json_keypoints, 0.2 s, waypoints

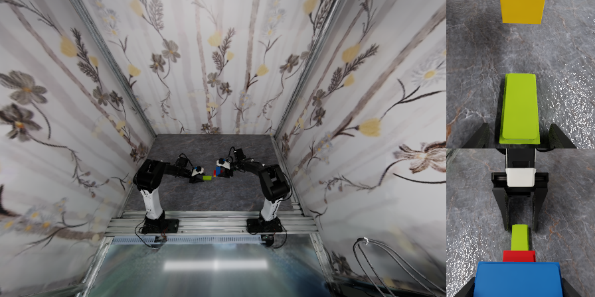R 313 -38 107, -2 86 -50, 100 1 -2, 63. L 312 88 13, -1 -86 -51, -100 0 2, 50. Camera -127 -53 900, 63 -1 -78, -1 -100 1
{"right": {"points": [315.1, -141.8, 167.2, 271.4, -38.6, 107.5, 354.4, -37.9, 105.7]}, "left": {"points": [312.7, 191.1, 74.9, 277.0, 88.1, 13.7, 347.0, 88.4, 12.5]}}

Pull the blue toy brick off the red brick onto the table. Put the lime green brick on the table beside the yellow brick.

{"right": {"points": [315.1, -141.8, 167.2, 292.1, -38.4, 107.1, 333.8, -38.1, 106.2]}, "left": {"points": [312.2, 193.7, 82.0, 275.9, 90.7, 21.2, 346.3, 90.9, 19.6]}}
